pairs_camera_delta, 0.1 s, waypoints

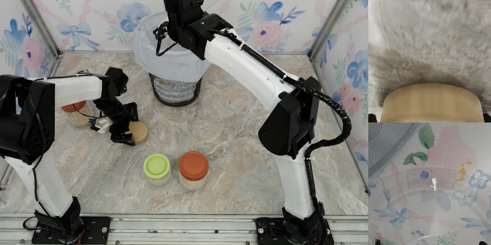R 25 -335 650, 18 -70 69, -61 -63 -47, 83. L -176 31 818, 30 55 78, 0 -81 58, 93. Camera 714, 0 -56 -83

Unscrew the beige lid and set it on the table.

R: position x=+13 y=+0 z=-15 rotation rx=+3.5 ry=-13.4 rz=+11.7 grip=-17 | L: position x=-2 y=-7 z=-30 rotation rx=+0.1 ry=-0.1 rz=+0.1 grip=+1
